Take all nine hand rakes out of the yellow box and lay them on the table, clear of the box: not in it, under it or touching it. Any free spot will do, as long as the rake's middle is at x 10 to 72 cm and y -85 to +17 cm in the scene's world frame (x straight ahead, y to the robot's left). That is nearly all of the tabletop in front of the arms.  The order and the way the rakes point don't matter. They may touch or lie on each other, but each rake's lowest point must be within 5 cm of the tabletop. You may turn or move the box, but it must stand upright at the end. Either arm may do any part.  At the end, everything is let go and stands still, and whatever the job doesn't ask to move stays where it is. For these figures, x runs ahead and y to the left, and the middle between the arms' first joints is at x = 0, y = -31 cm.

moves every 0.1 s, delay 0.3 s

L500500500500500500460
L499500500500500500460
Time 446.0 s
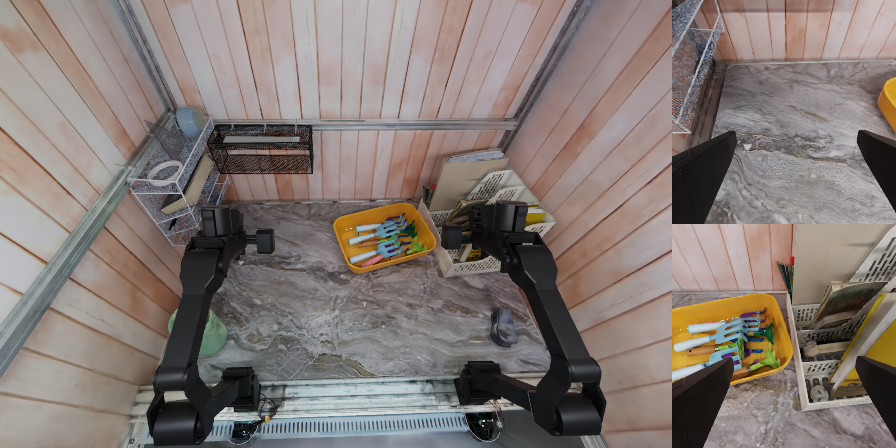C551 R593654368498563578600501502087 L439655365499563577600501501086

L499500500500500500467
L500500500500500500488
L501500500500500500506
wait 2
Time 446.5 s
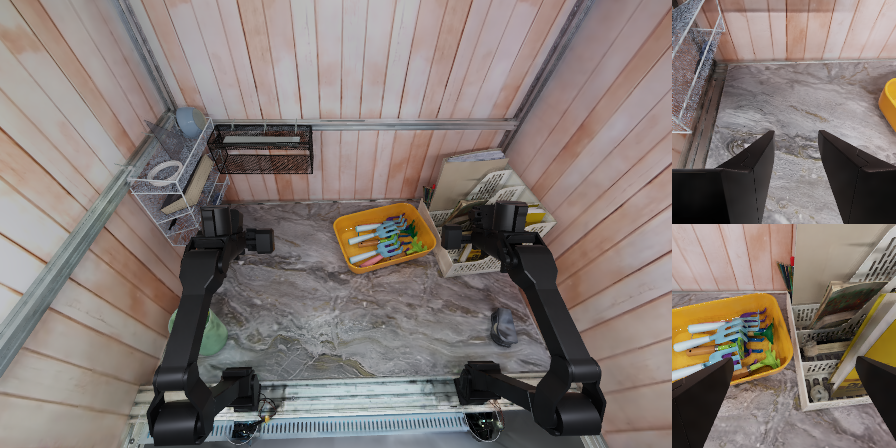C551 R593654368498563578600501502087 L439655365498563577600501501039

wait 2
L502501502499501500500
L507502508498504502500
L515504515496508504500
L523507522494512506500
L532512528492515507500
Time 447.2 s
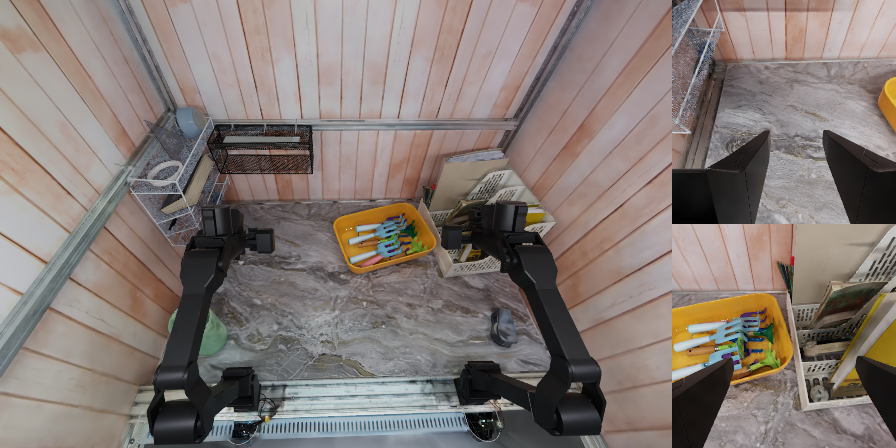C551 R593654368498563578600501502087 L440655366499564576600501500038

L539517531491518509500
L547522533491520510500
L555528533491522511500
L562534530490524511500
